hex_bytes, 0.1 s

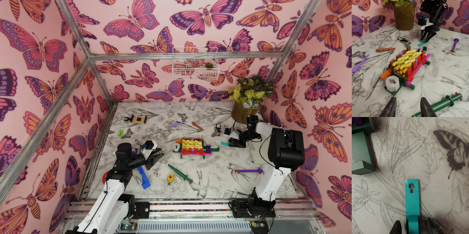R 335 861 483, -48 87 13, 26 0 97, 29. L -89 704 344, 83 28 48, 51 -1 -86, 32. Camera 885, -1 78 63, 100 2 0

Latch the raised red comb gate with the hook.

800800800800800800BB7800800800800800800AC8
